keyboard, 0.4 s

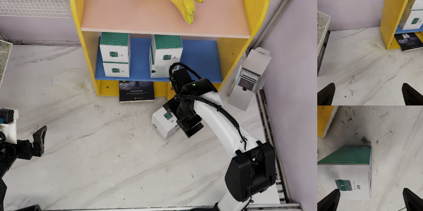R 139 823 327, -5 100 3, 61 5 -79, 93. L -327 707 251, 11 48 87, 99 0 -13, 94. Camera 950, 7 90 43, 100 -8 0

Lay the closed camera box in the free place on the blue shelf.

R> a7 w11 j4
